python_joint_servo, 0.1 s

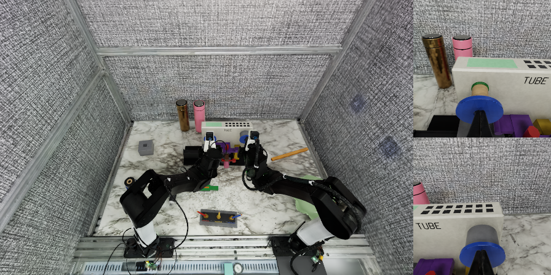R joints 37 89 43 38 38 8, 409 -129 218, 99 -2 -12, -3 -100 -4, 0. L joints -46 102 54 36 -44 -10, 413 45 206, 99 -2 -14, -2 -100 3, 0. Camera -118 64 887, 63 0 -78, -1 -100 -1
right.servo_j([0.642, 1.558, 0.742, 0.656, 0.662, 0.147])
right.gripper.move(0.000)
left.servo_j([-0.800, 1.773, 0.951, 0.621, -0.773, -0.175])
left.gripper.move(0.000)

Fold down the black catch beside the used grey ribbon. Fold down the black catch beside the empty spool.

right.servo_j([0.641, 1.582, 0.709, 0.648, 0.659, 0.148])
left.servo_j([-0.800, 1.781, 0.934, 0.609, -0.763, -0.173])
